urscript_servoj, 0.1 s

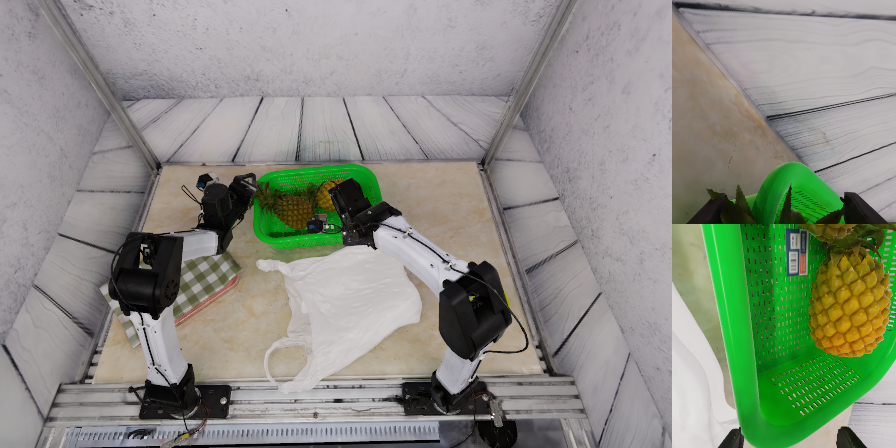R joints 34 101 82 -39 16 -65, 399 -95 158, 58 5 -81, 81 5 58, 53. L joints -9 118 64 39 4 -65, 562 205 123, 94 -22 -26, 14 -46 87, 61. Camera -109 -49 923, 55 0 -83, -1 -100 0
servoj([0.5929, 1.7568, 1.4332, -0.6850, 0.2795, -1.1405]) # right
rq_move(112) # right
servoj([-0.1630, 2.0611, 1.1137, 0.6802, 0.0642, -1.1283]) # left
rq_move(91) # left

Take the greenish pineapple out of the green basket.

servoj([0.6149, 1.7430, 1.4831, -0.8031, 0.2806, -1.1340]) # right
rq_move(98) # right
servoj([-0.1662, 2.0675, 1.1117, 0.6820, 0.0631, -1.1334]) # left
rq_move(200) # left
